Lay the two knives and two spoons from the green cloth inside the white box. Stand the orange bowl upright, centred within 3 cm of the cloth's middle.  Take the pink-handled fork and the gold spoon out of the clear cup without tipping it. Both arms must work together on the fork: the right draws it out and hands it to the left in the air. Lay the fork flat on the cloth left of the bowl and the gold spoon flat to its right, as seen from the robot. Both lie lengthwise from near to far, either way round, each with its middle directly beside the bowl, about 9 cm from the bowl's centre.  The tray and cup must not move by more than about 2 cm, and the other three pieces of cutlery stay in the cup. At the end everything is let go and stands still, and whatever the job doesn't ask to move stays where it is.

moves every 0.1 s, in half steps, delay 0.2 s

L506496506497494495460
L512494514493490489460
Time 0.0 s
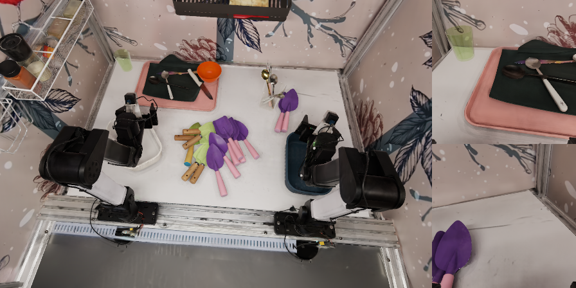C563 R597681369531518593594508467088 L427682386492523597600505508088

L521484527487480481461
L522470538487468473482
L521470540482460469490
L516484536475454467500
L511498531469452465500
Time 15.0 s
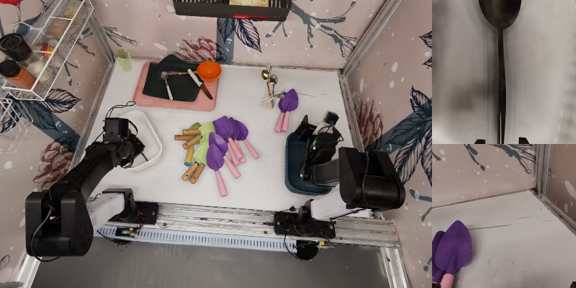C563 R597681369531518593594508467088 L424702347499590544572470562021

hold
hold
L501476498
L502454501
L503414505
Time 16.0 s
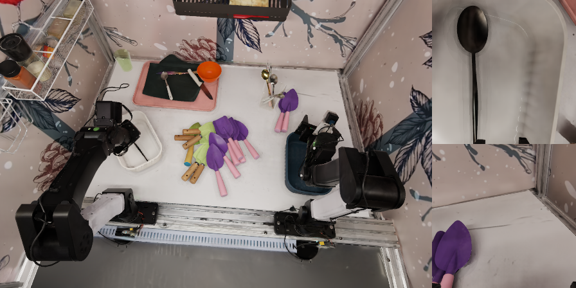C563 R597681369531518593594508467088 L426683354499588548574468559021

L518498569494510513500
L519500579498510512500
L512498562503508509500
L513496567505508510500
L515496574505510512500
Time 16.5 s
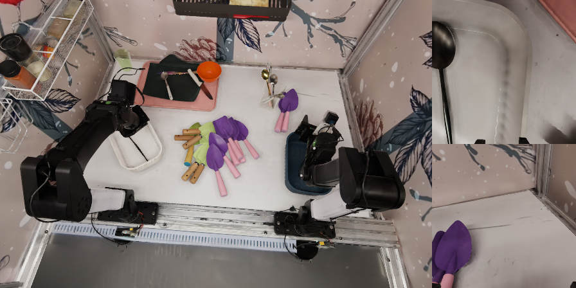C563 R597681369531518593594508467088 L431684366498592539580478556021

L522498591504514514500
L516500570505512512500
L515500567505512512500
L515498572503512511500
L521502588502514513500
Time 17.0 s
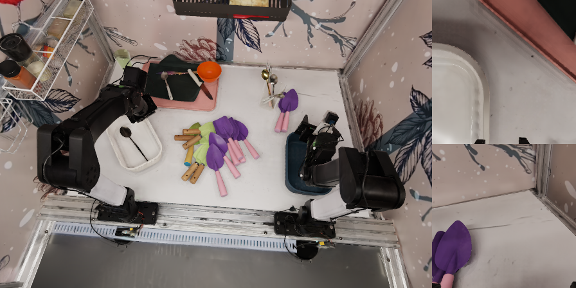C563 R597681369531518593594508467088 L435685379495592540584482551021

L516502564501510511500
L515506559500512513500
L516504564500512515500
L521506580498514514500
L522512582495516515500
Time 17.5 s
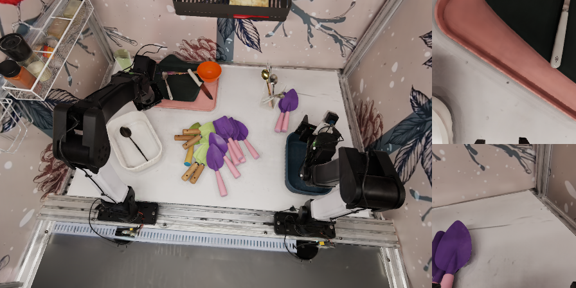C563 R597681369531518593594508467088 L439685394493591541588487545021

L520514577495516515500
L513514559493514515500
L514514550493512515500
L512514543493512515500
L510514541494510513500
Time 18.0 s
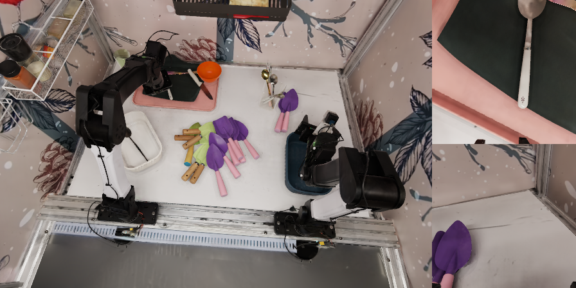C563 R597681369531518593594508467088 L444687410491590542592492538021

L507516531492510512500
L505516525493508510500
L503514518493506510500
L504514514493506508500
L501514509493506508500
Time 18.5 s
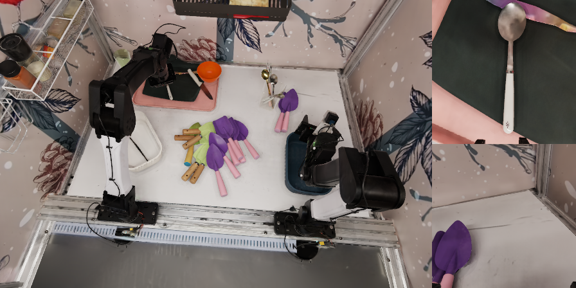C563 R597681369531518593594508467088 L446687419489590542594496534021

L501516509494506506500
L501516509494504506500
L503516511496504507500
L503516511496504507500
L501516504496504507500
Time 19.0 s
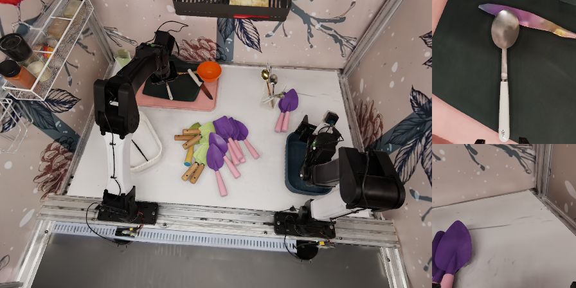C563 R597681369531518593594508467088 L447687422488590541595498532021

L500514500496504505500
L499514497496502505500
L499512497496502505500
L499512497496502505500
L499512497496502505500
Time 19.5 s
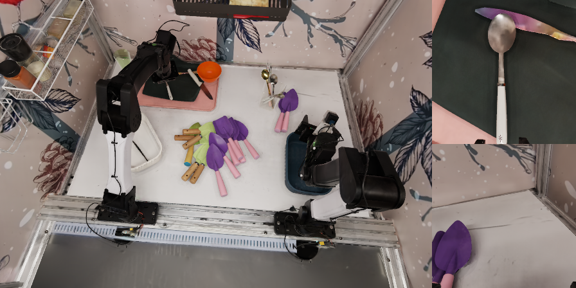C563 R597681369531518593594508467088 L448688423488590541595499531021

L498512499
L498508499
hold
hold
hold
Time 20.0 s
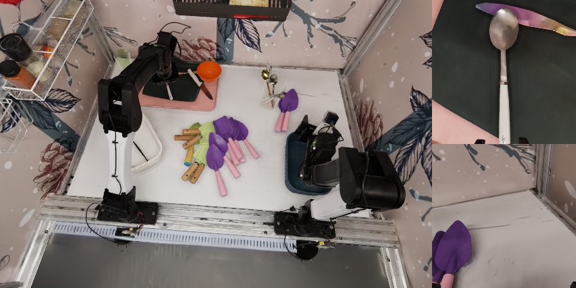C563 R597681369531518593594508467088 L447690422486591539595501530021

hold
hold
hold
L497516510501500498511
L495534517501500498511
L493556529501498498506
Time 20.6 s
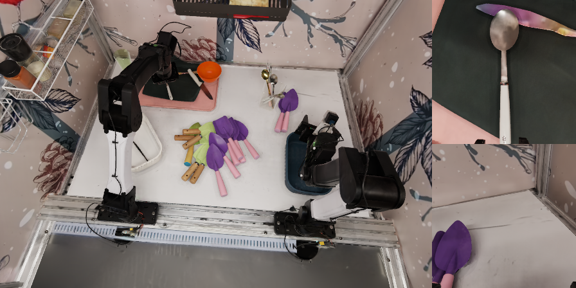C563 R597681369531518593594508467088 L447689423486591539595502530026

L496566534
L492554533
L489538530
L489522530507498498500
L490518531508498496500
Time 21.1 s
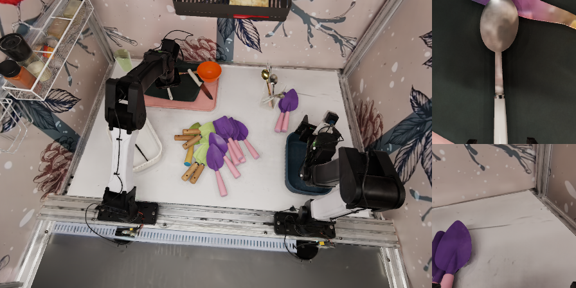C563 R597681369531518593594508467088 L447701425485592537595503530032

L492518525505498497500
L492520518
L491520516
L491518514
L491514514
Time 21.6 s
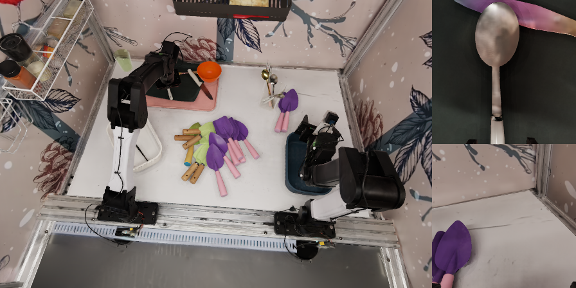C563 R597681369531518593594508467088 L447705428485591538595503530032

L491514514
L491516514
L492514512
L490510512
L491504510
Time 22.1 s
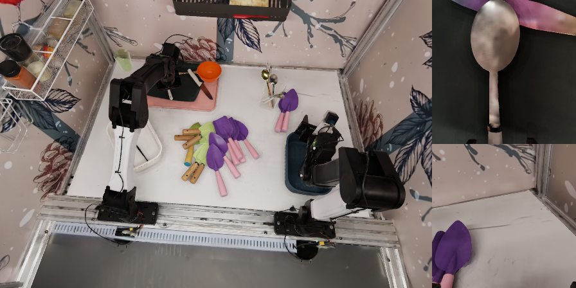C563 R597681369531518593594508467088 L447708429485591538595503530032

L491504508
L491504508
L491504508
L494504505
L497504503
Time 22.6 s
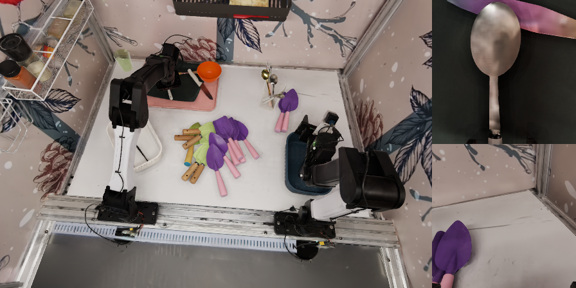C563 R597681369531518593594508467088 L446708430485591539595502531032

L502504501
L504504499
L504502499
L504500499
L503500499
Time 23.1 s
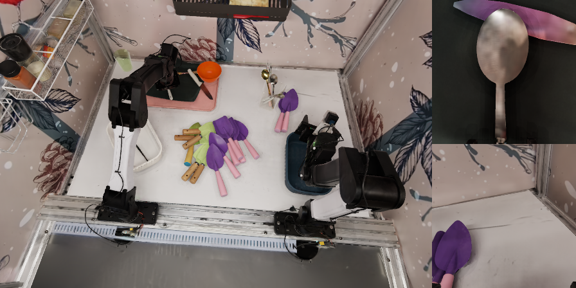C563 R597681369531518593594508467088 L445708431485591539595502531032

hold
hold
hold
L501500498500500500469
L501500498500500500469
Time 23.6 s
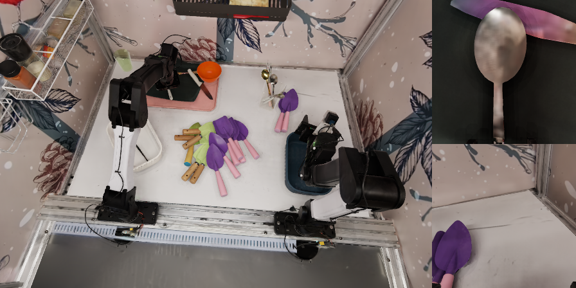C563 R597681369531518593594508467088 L445708431486591539595501531032

L501500498500500500488
L501500498500500500493
L501500498500500500493
L501500498500500500493
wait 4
L500478494
L499458489
L498418480
L496380472
L495342461
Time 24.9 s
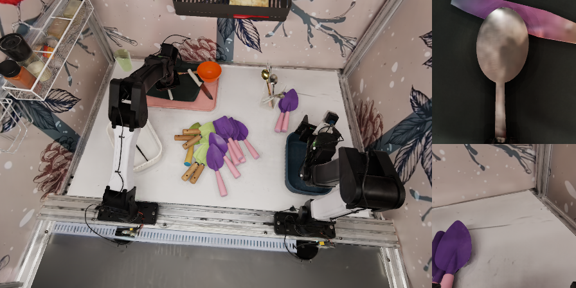C563 R597681369531518593594508467088 L445708430486592538595502531009

L498356474509500499493
L496350465509498499493
L492386445505496497493
L486412424503494499493
L482428411503492499493
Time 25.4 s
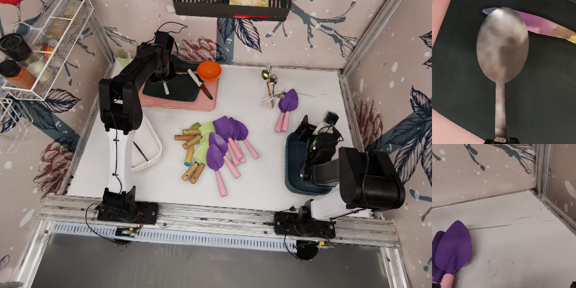C563 R597681369531518593594508467088 L444689424486591538595502531009

L482442411503490499493
L481452419507488498493
L483462421509486499493
L485466422511486499493
L483464426511486499493
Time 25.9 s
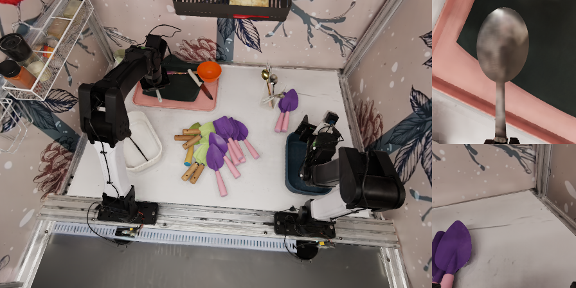C563 R597681369531518593594508467088 L440684403484593532593503535009

L483462428513486500493
L479464426513486500493
L478466424512486502493
L478470424510486503493
L478472424510486503493
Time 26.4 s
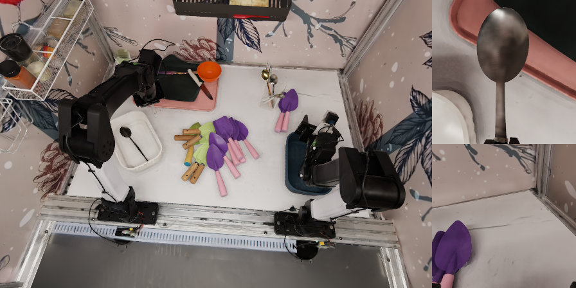C563 R597681369531518593594508467088 L437682385484593532591502541009

L476476421508486502493
L475478419508486502493
L474492421508486502493
L474506421505486504493
L478512435503488503493
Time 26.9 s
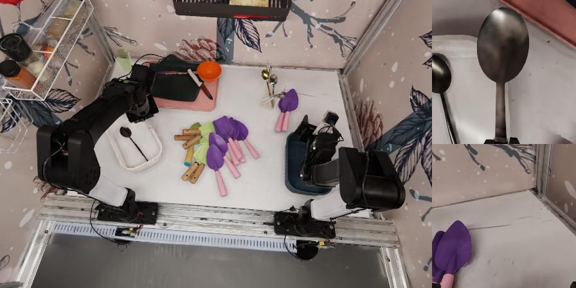C563 R597681369531518593594508467088 L433681369483593533589500546009

L483530459505488504493
L486546477507490504493
L490562491507492504493
L492558504510494503493
L496534520512496502493
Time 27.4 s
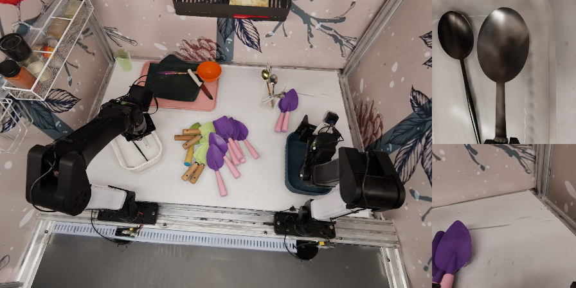C563 R597681369531518593594508467088 L431692356481594528587503549009

L497528524512496502493
L497524522511496504493
L497524516510496503493
L496516513507496504493
L494510513507496504493
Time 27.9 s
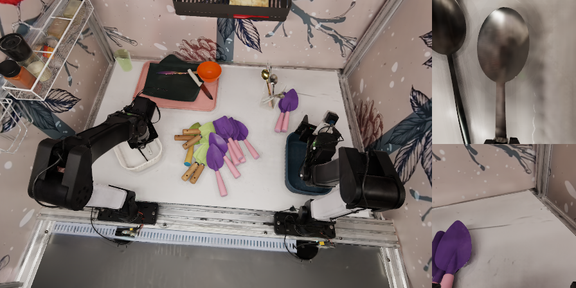C563 R597681369531518593594508467088 L431701357481593530587501550009

L495508511507496504493
L494512506505496506493
L492508506503496505493
L494508506503496505493
L494508506505496504493
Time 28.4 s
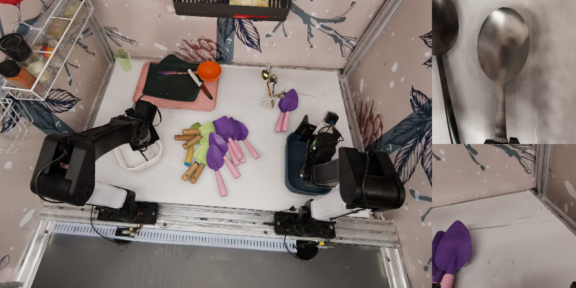C563 R597681369531518593594508467088 L431705357481593531587501550009

L492510504503496505493
L492506504503496505493
L494498506503496505493
L492494506505496506493
L492494504503496505493
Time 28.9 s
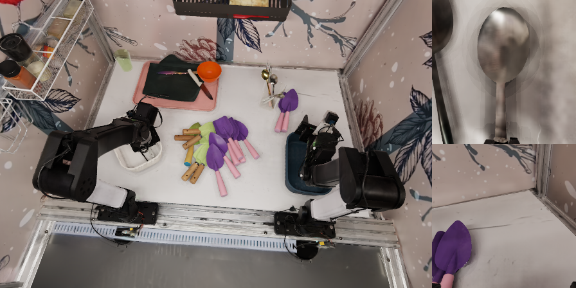C563 R597681369531518593594508467088 L431707358481593532587500550009

L493494502503496505493
L491494501503496505493
L493496502
L495496503
L497496501
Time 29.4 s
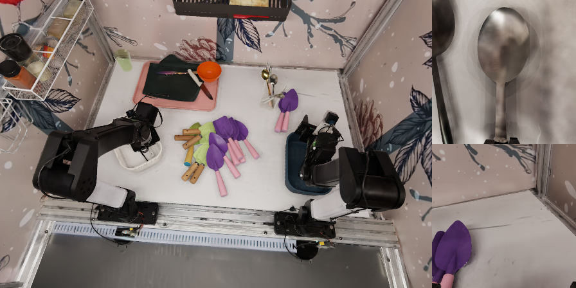C563 R597681369531518593594508467088 L430707358480592532586501551009

hold
hold
hold
L500498500500500500516
L502498501500500500516
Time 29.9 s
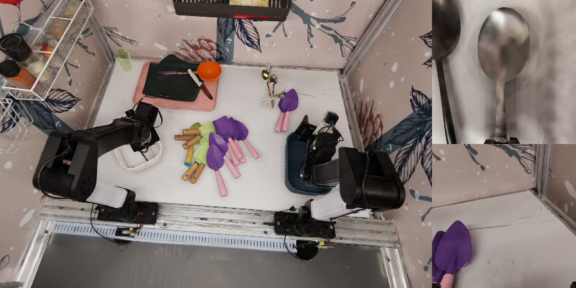C563 R597681369531518593594508467088 L430707358479592533586502551009

L502498501500500500513
hold
hold
hold
hold
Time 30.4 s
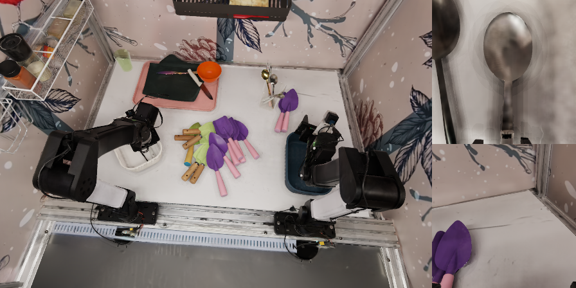C563 R597681369531518593594508467088 L430707358478592533586502551023

hold
L499474502
L499450502
L503410505
L503382503
L527394521503504503500
L549418536504506508500
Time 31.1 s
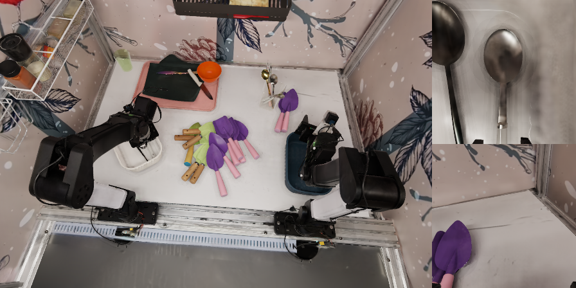C563 R597681369531518593594508467088 L431694361479591536586499551023

L560470542503508509500
L557506547503504511500
L549524551507502513500
L536518547510500509500
L542508559515502505500
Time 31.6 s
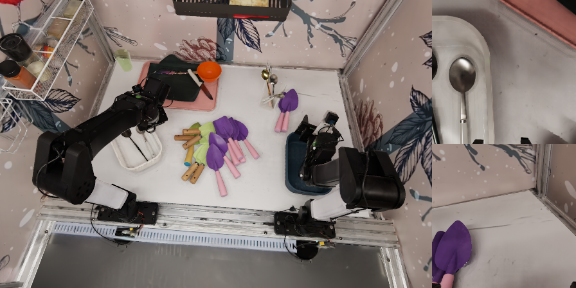C563 R597681369531518593594508467088 L443685369477588541589502546023

L546504567520502504500
L560508577522504505500
L548510561517504505500
L548510561517502505500
L548508567517502505500
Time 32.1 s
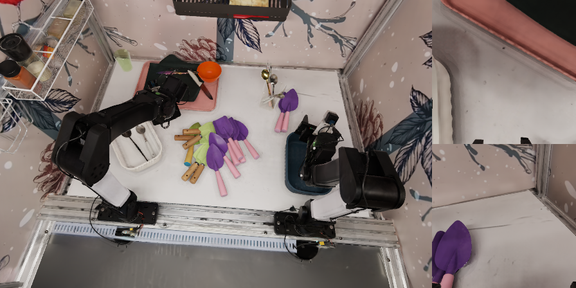C563 R597681369531518593594508467088 L453688380476584549591502542023

L558512577519504506500
L546512560515504505500
L547512559517504505500
L549510564517504507500
L561512573518506508500
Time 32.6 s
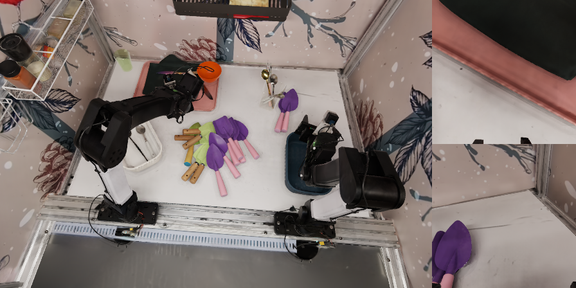C563 R597681369531518593594508467088 L462690390475579556592501540023

L547514557515506507500
L543516555515506507500
L546514560516506509500
L551514566516508509500
L554516561516508509500
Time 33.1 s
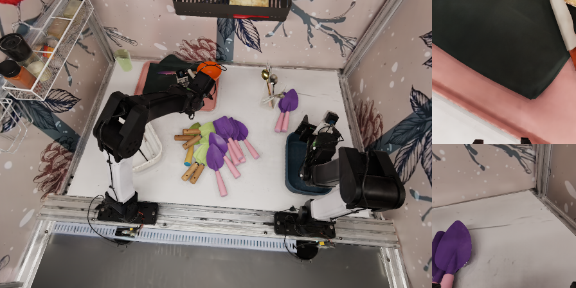C563 R597681369531518593594508467088 L472691401474573563593500538023

L548518555514508509500
L543514551512506508500
L534514544510506507500
L529514536510504507500
L522514530508504507500
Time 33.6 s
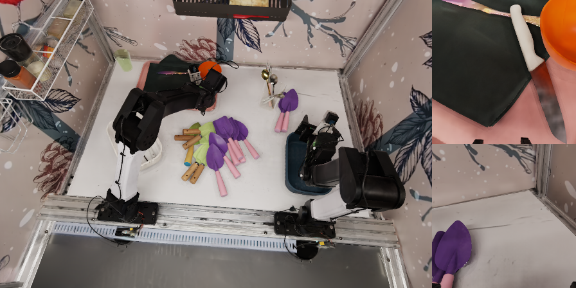C563 R597681369531518593594508467088 L481693411475567570594500534023

L519516527506504506500
L514516521505504506500
L514516521505504506500
L515516519505504506500
L519516521505504506500
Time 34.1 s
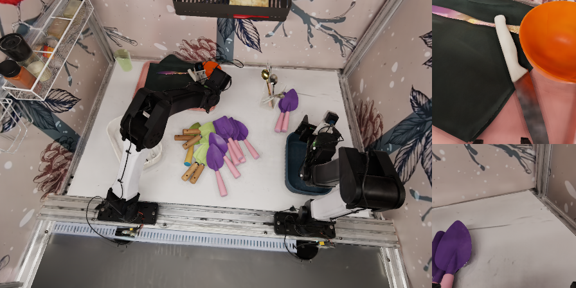C563 R597681369531518593594508467088 L484694415475564573595501532023

L517516520505504506500
L512516514
L507516511
L504516508
L504516508
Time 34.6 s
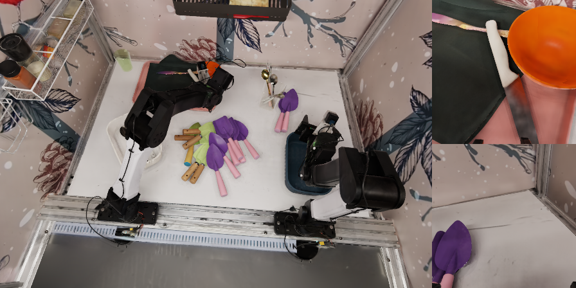C563 R597681369531518593594508467088 L487694417475562574595501531023

L504518508
L504518508
L505516506
L503508505
L503500503
L503494503
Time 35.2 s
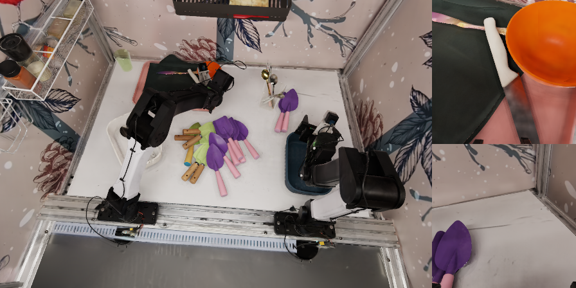C563 R597681369531518593594508467088 L487697417474562574595503530023

L502496501
hold
hold
hold
L497512516502494501513
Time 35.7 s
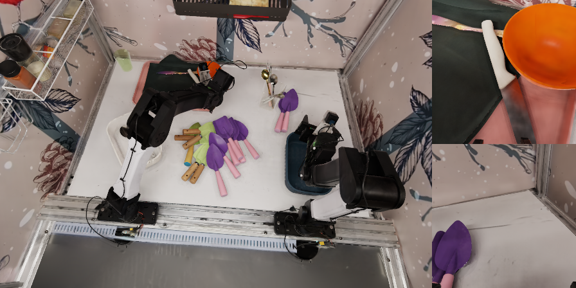C563 R597681369531518593594508467088 L487696418475561575595502530023

L494524532506490502513
L493538550508486502507
L488546553507484504500
L484536545508484502500
L477526541508484502500
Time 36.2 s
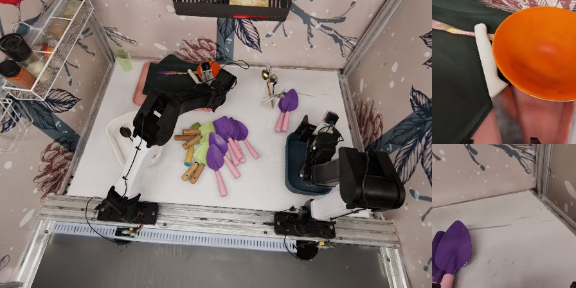C563 R597681369531518593594508467088 L490700423472558576594503533036

L475518534506486500500
L478516531506488500500
L479518521504492501500
L480520517502494501500
L483518516
